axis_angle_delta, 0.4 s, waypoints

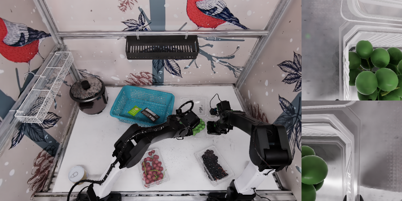R 344 -278 30, 20 17 -96, 0 -98 -18, 4. L 344 -125 46, 43 -26 -86, 0 -96 29, 23. Camera -118 61 885, 64 0 -77, -1 -100 -1

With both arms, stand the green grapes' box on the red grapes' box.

right position: 0.0 -0.1 0.0; rotation: -0.90 0.02 -0.43 0.5; gripper: 0.1
left position: -0.3 0.5 -0.8; rotation: 0.70 0.72 -0.01 1.3; gripper: 0.0
